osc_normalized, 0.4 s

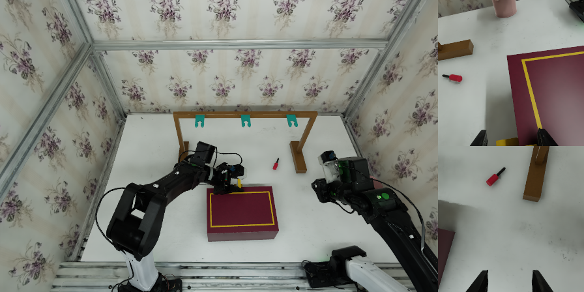R 240 -278 180, 62 6 -78, 10 -99 0, 38. L 298 -22 130, -8 -86 -50, -97 19 -16, 42. Camera -109 95 891, 61 -6 -79, -10 -99 0

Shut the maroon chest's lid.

[0.000, 0.000, 0.000, 0.000, 0.000, 0.000, 0.20, 0.015, 0.004, -0.075, 0.008, 0.120, 0.013, 1.00]
